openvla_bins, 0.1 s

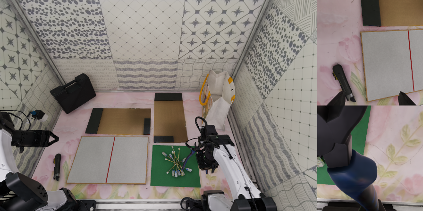R 223 285 785, 5 62 78, 99 -15 5, 10. L -480 149 739, 25 22 94, 97 -5 -24, 63. Camera 896, 0 -63 -77

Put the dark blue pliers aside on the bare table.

139 127 130 130 132 129 0 128 128 128 128 128 128 168
